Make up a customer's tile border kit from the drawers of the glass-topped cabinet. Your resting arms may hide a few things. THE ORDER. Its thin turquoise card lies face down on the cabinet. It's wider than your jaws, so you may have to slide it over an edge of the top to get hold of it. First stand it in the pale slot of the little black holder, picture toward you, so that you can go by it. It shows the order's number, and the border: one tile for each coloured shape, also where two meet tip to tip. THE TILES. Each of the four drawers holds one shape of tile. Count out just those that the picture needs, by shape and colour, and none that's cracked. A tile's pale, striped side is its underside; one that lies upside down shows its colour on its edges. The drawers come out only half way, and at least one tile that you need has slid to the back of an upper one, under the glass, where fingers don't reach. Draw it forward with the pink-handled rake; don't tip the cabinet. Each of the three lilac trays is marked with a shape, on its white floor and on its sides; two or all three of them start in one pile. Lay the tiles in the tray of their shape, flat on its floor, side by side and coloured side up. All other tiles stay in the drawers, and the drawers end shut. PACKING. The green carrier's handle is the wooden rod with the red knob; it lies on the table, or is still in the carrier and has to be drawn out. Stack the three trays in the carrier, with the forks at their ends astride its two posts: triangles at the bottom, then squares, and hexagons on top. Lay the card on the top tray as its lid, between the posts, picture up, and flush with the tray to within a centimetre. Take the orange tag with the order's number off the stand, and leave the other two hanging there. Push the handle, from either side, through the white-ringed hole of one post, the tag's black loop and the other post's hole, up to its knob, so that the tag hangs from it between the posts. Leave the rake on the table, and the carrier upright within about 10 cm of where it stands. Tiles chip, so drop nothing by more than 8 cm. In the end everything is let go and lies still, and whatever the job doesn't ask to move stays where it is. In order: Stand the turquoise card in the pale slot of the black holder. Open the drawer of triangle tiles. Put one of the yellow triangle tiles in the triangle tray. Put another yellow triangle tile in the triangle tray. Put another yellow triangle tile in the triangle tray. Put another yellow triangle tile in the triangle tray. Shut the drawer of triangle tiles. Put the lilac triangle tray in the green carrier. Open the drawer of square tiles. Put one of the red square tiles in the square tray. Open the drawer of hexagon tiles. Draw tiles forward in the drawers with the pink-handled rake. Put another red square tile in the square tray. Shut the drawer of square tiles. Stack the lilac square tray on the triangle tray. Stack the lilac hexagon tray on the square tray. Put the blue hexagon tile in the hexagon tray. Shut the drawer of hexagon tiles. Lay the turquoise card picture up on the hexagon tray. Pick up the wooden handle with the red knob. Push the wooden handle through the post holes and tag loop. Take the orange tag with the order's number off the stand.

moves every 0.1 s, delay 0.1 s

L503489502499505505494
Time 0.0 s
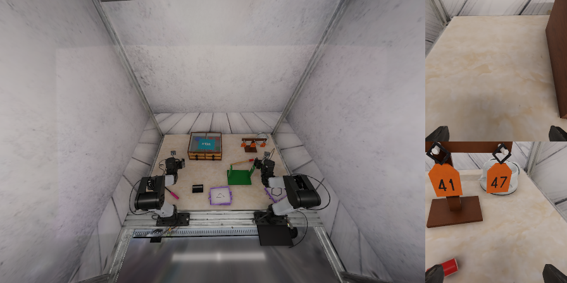C549 R600703378525537589597493476089 L428706380487548587599505512088

L505478504498511511494
L511461509495520518488
L517446514494528523491
L524446515493533526486
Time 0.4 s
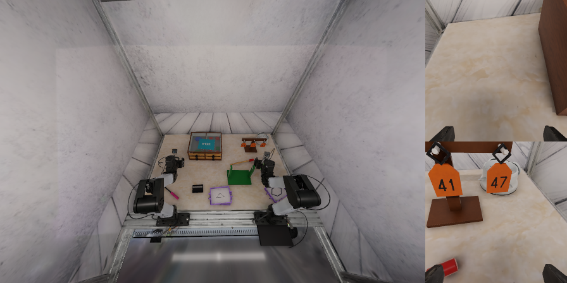C549 R600703378525537589597493476089 L430696383493548587598518498074

L529458511490535528490
L538475509488537529486
L544482509488538529491
L553488515490539528487
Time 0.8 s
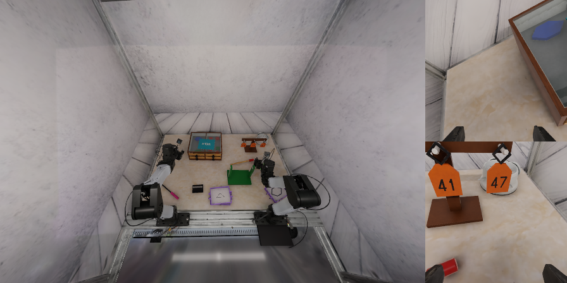C549 R600703378525537589597493476089 L438679391507551586585543468056

L556494518491540528491
L559500523494539528488
L561501527497539527493
L563506533498538525500
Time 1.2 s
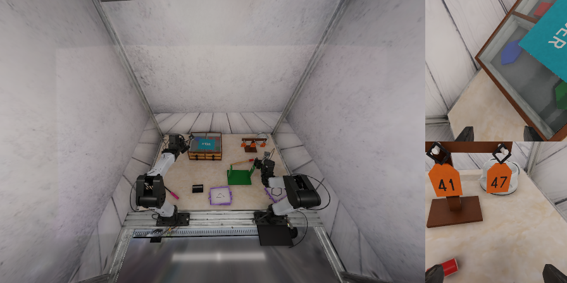C549 R600703378525537589597493476089 L455675401523559578553559439041

L562510537497536524500
L558514540497531522500
L556517540496528521500
L552521537496523520500
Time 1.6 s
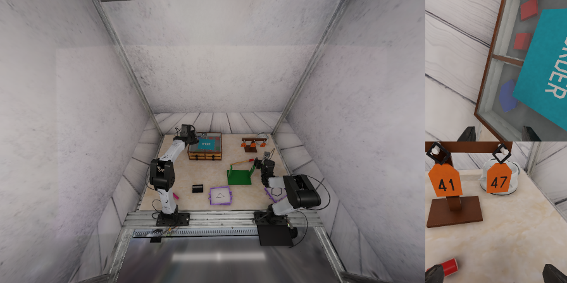C549 R600703378525537589597493476089 L475677418533565569516568428041

L549524535497519520500
L535525522496513517500
L523524511496509514500
L508519499495505510500
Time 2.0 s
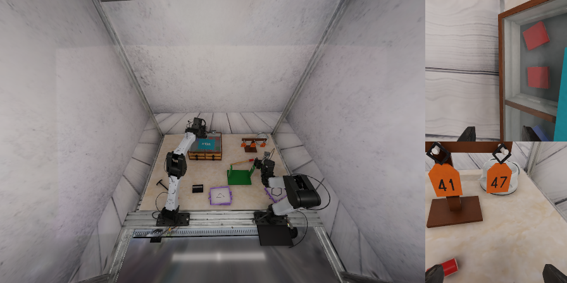C549 R600703378525537589597493476089 L489682431535568564494570429041

L500512496495502507500
L498507495496501504500
L500506496497501503500
L500508496497501502500
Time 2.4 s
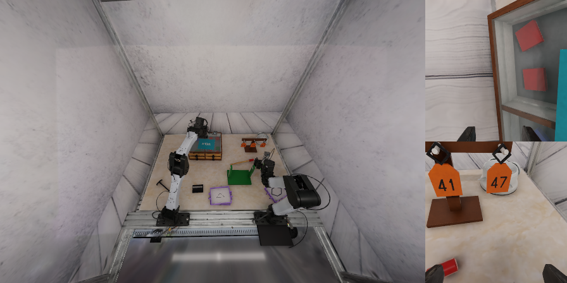C549 R600703378525537589597493476089 L489683431533571563490568428041

L501508497497501502500
L501507498
L501505498
L501503498
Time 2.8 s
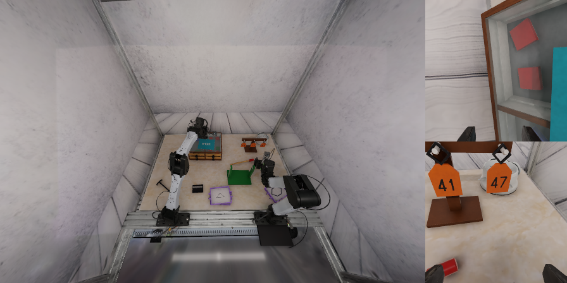C549 R600703378525537589597493476089 L489685430532573560489566426041

hold
hold
hold
hold
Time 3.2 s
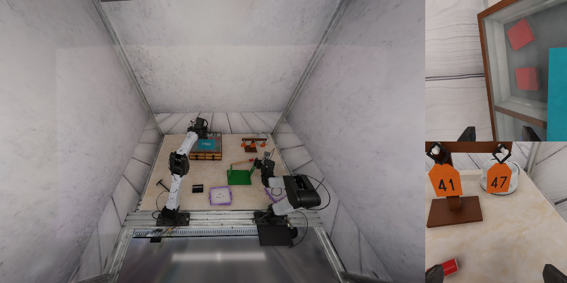C549 R600703378525537589597493476089 L489685430532573560488566426041

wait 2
L501504502
L501510504499500500500
L501517506498500500500
L501523507497500500500
L501522506497500500500
L500516504497500499500
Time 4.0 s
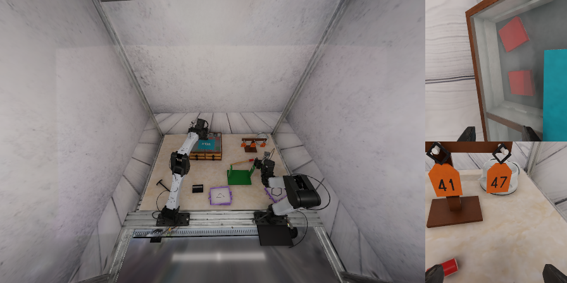C549 R600703378525537589597493476089 L490692431531576557488563423041

L500510504
L499514503497500499500
L499516502497500499500
L499518502497500499500
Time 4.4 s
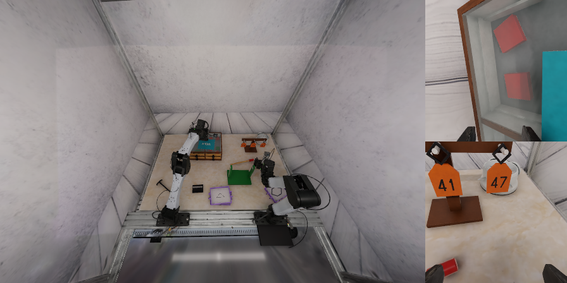C549 R600703378525537589597493476089 L490692432531575558488564424041

L498519500496500499500
L498519500496500499500
L498520499496500499500
L499520499496500499500
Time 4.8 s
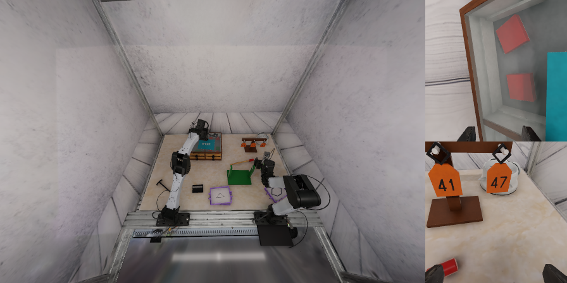C549 R600703378525537589597493476089 L490692432531575559488564425041

L498521495494500500500
L496521491492500500500
L495522486490500500500
L494523482488500500500
L494524477486500501500
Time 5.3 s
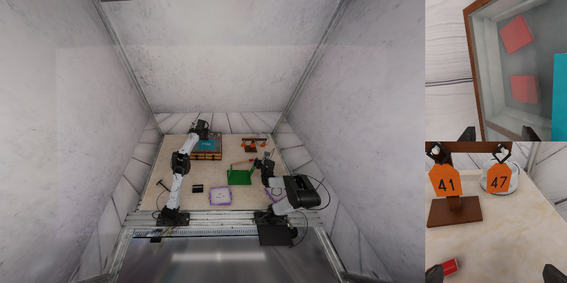C549 R600703378525537589597493476089 L490692433532574560488566426040

L494523474484500501500
L493523470482500501500
L492524466480500501500
L491525462479500501500
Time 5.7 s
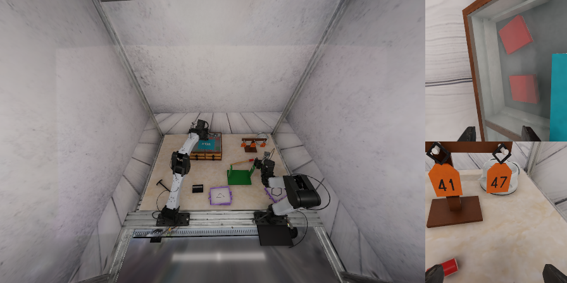C549 R600703378525537589597493476089 L490692432532574559488565425040

L491524460478500501500
L490525459478499501500
L490525460478499501500
L490525460478499501500
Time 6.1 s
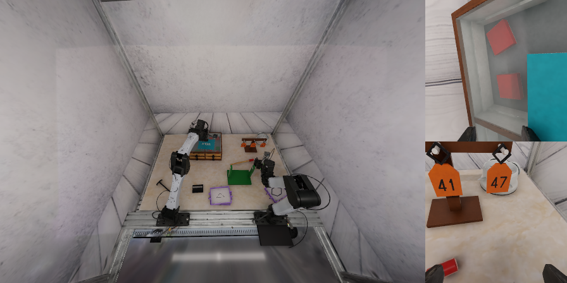C549 R600703378525537589597493476089 L490692427532578553488559420040

L490525460478499502500
L489525459477499502500
L489526457477499502500
L490526457478499502500
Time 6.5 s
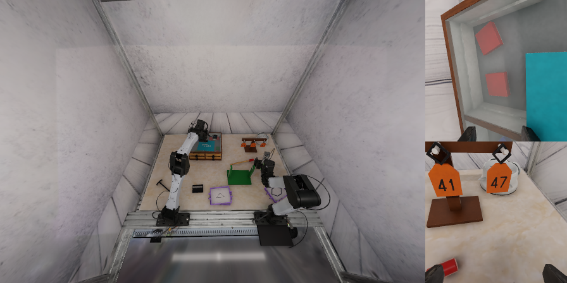C549 R600703378525537589597493476089 L489692424532581549488555418040

L490526456480499502500
L490525456481499501500
L491524457482499501500
L493524461484499501500
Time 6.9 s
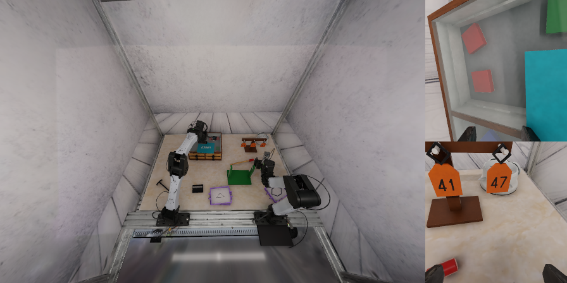C549 R600703378525537589597493476089 L488693418532583546488551415040

L494524464485499501500
L495524467485499502500
L495523467485500502500
L496523467486500502500
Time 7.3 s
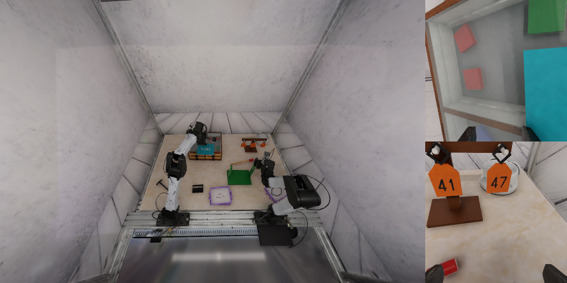C549 R600703378525537589597493476089 L487693415532583545488551415040

L496523465485500502500
L496524466485500502500
L496524469486500502500
L496524470486500502500
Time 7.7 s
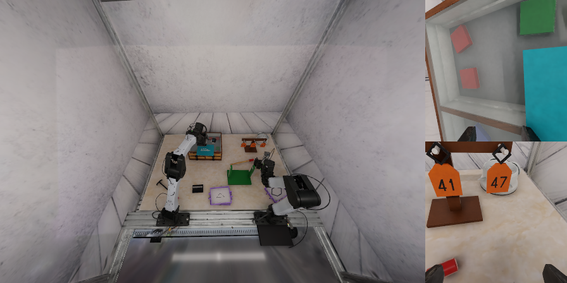C549 R600703378525537589597493476089 L487693413532583545488551415040

L497524471485500502500
L497524473485499502500
L497524473485499502500
L500500500500500500500
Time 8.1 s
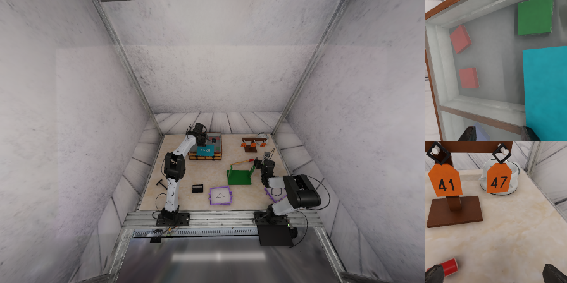C549 R600703378525537589597493476089 L487693412532583545489551415040

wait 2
L500502498
L500502498
L500502498
L500502498
L500502498
L500501498
hold
L500501502
L500501505
L500492507
L501483508502500500500
L500472507504500499500
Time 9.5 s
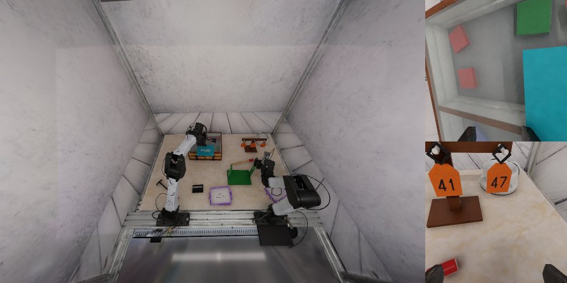C549 R600703378525537589597493476089 L487693412532584543488549414040

L500461507507499499500
L499457499510499498500
L499457489513498498500
L497460473515497498500
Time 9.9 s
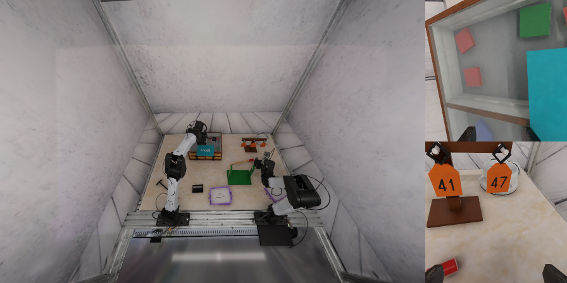C549 R600703378525537589597493476089 L487690409531585542487548413040

L497450469521497497500
L499444472525496495500
L500444477527495494500
L501451478527494494500
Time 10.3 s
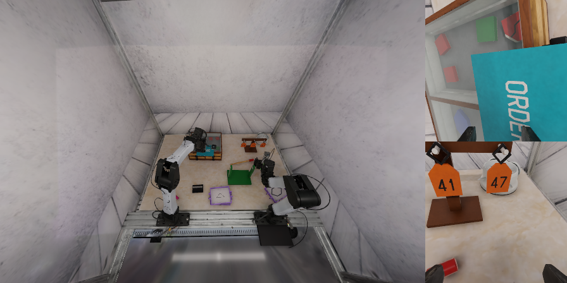C549 R600703378525537589597493476089 L486686392529582549485555418040

L501458477525494494500
L502465477526494494500
L502468478527493493500
L501478482529492492495
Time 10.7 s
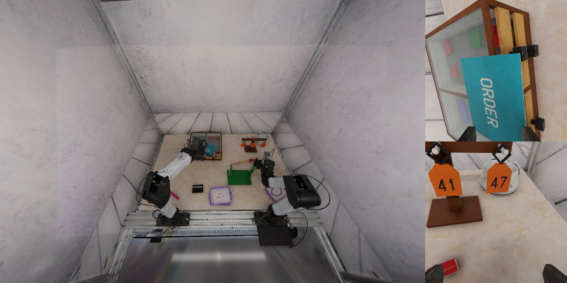C549 R600703378525537589597493476089 L486686376528575560484565426040

L499484488530491491495
L496492500533491490500
L494494510535491489500
L492492522536491487500
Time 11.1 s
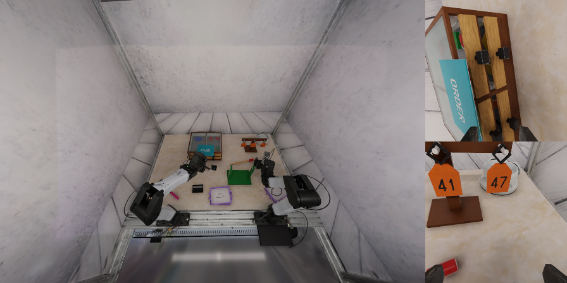C549 R600703378525537589597493476089 L484699366526565571485575436036

L493485530538492486500
L497474534535493487500
L498466532531495488500
L500453529527496488500
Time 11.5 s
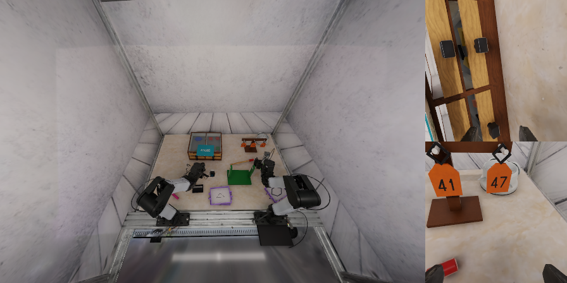C549 R600703378525537589597493476089 L482709367525552582488586450036

L500452525522496489500
L499459519517496492500
L498467515513496494500
L497472513511497494500
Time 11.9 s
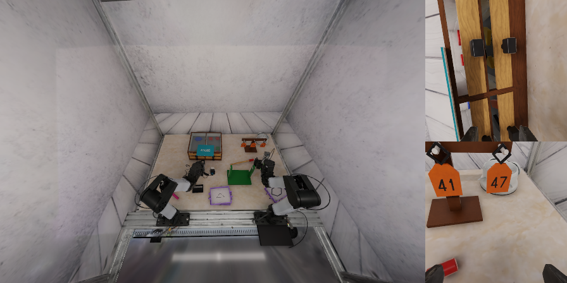C549 R600703378525537589597493476089 L483704371527541587493591459036

L497474512510497495500
L498477511509497495500
L500481508507498496500
L500486506505499497500
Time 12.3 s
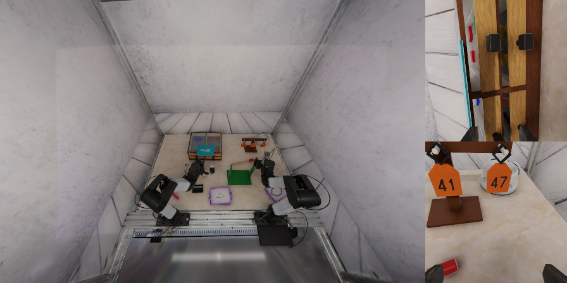C549 R600703378525537589597493476089 L482700373526535590496594465036

L501490504503499498500
L501493503
L501496502
L501498500
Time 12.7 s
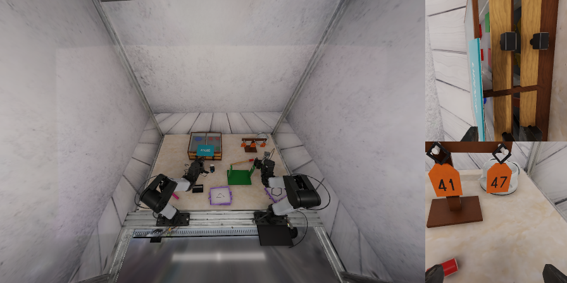C549 R600703378525537589597493476089 L482697374526532591498595467036

hold
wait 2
L504498505
L506497510
L509496519
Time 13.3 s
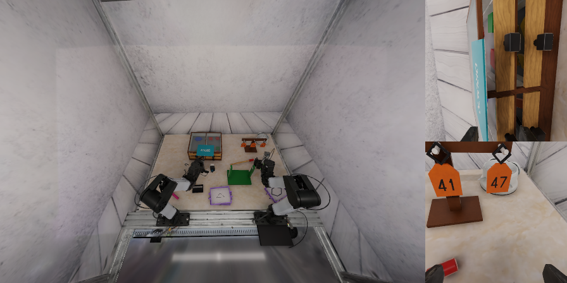C549 R600703378525537589597493476089 L483695376526530592499595469036

L510502523
L509511524496500502500
L506514522495500502500
L503515514495501502500
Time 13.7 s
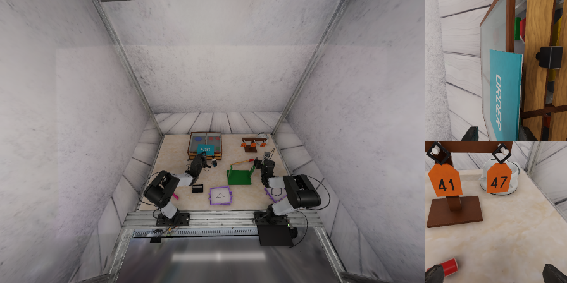C549 R600703378525537589597493476089 L486692384525528593500596471036

L501514507495501502500
L501513501496501502500
L502513499496502502500
L502513499496502502500
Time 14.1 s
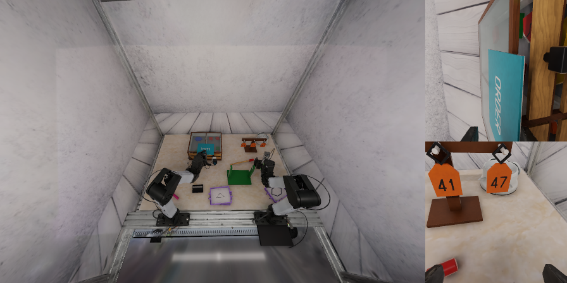C549 R600703378525537589597493476089 L486692386524528593500596471036

L502513499496502502500
L501506499497502502492
L500497500498501501492
L500487500499501501487
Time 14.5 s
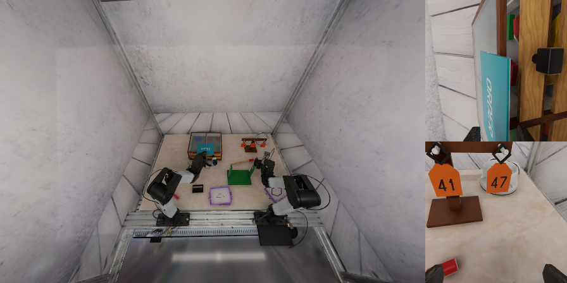C549 R600703378525537589597493476089 L486695386525532591499594467028

L499479500500500500491
L499477499501500500493
L498478499
L498484499
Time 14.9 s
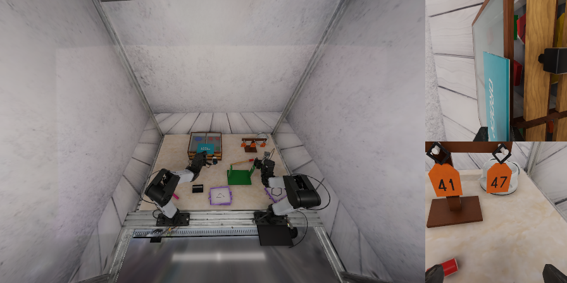C549 R600703378525537589597493476089 L487692386525534591498594466017

L499489498
L499489499
L499488499503500499500
L499487499503500499500
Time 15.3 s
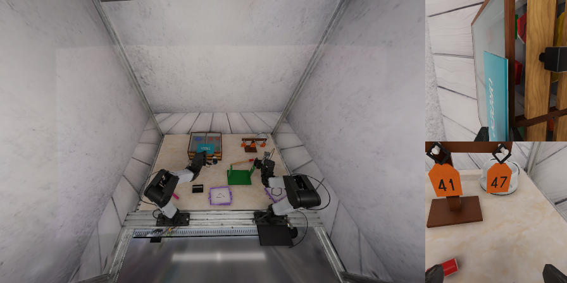C549 R600703378525537589597493476089 L486692386525535590497593464017

L499486500503500499500
L499488500503500499483
L500491500502500499483
L500496500
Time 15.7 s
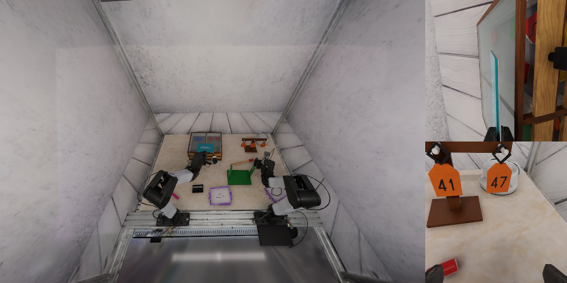C549 R600703378525537589597493476089 L486689386525532591499594467003

hold
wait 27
L499495498
L499489496
L498479493
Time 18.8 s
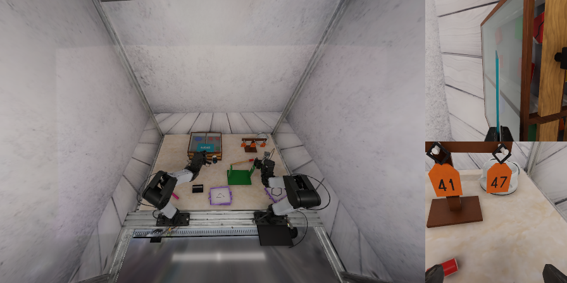C549 R600703378525537589597493476089 L486688386525532591498594467003

L499470491499500500499
L502467489495500499499
L506465488492499498499
L508470486487498498499
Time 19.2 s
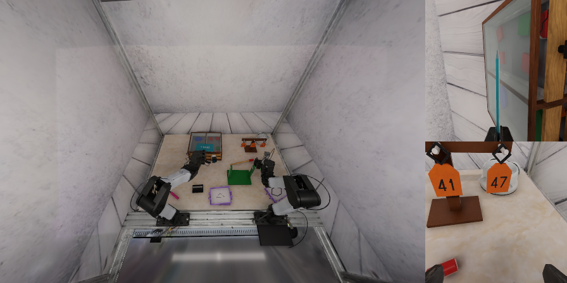C549 R600703378525537589597493476089 L485680383524537590497593462002

L509477482483498499499
L506484478479497500499
L502487474476497500499
L499491467472496500499
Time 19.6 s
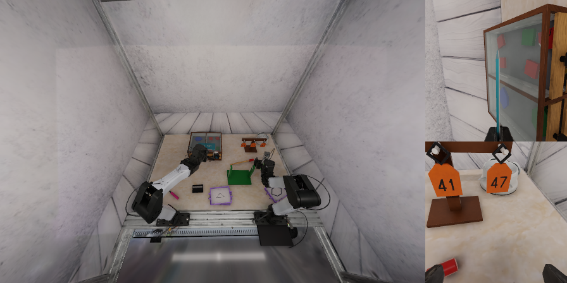C549 R600703378525537589597493476089 L489672379525552582497585447002

L496493461468496500499
L493503452463496501499
L490514446459497501499
L485532438454497503499
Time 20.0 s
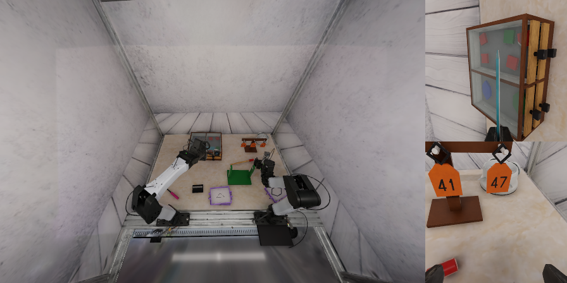C549 R600703378525537589597493476089 L487664369522572566500568426002

L481543432452497504499
L476542426455497502499
L472536424460496500499
L471528423468495497499
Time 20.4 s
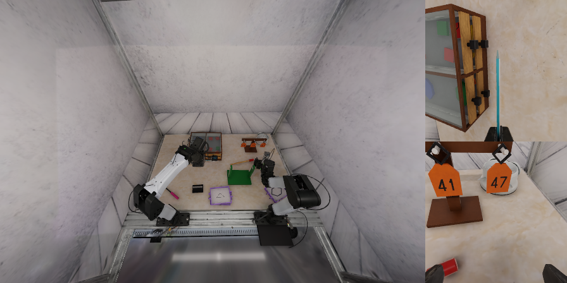C549 R600703378525537589597493476089 L481675351518593531499532405002

L471523420473495494499
L476518429480496493499
L481516439485496492499
L491518461489497494499
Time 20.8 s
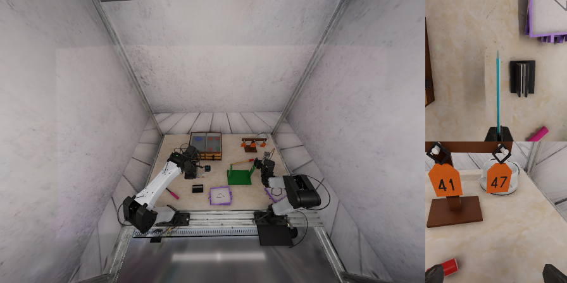C549 R600703378525537589597493476089 L472681330522597513504512401002

L497518478492498496499
L502514492495498497499
L503511496496498498499
L504507498498498498499
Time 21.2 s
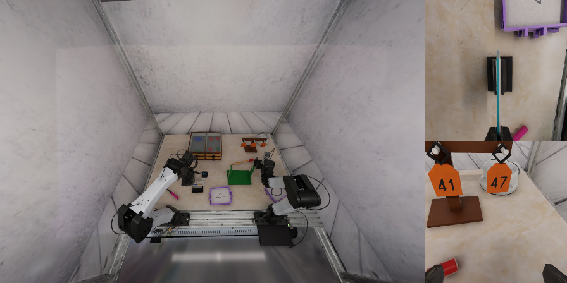C549 R600703378525537589597493476089 L470685324523597508505507400002

L504505498498498498499
L503504498498499498499
L503504497498499498499
L503504497498499498499
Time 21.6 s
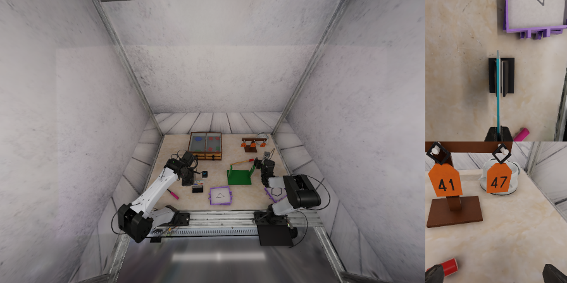C549 R600703378525537589597493476089 L471685325523597509506508400002

L503504497497499498499
L502502497
L502501498
hold
